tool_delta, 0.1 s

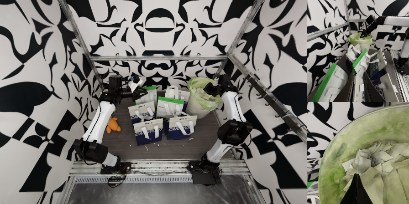R 419 602 617, -13 68 72, 81 49 -32, 0. L -45 488 476, 90 26 35, 35 3 -94, 22. Camera 893, 1 78 63, 100 -1 0

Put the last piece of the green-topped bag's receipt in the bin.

R500500500500500500499 L500500500500500500501
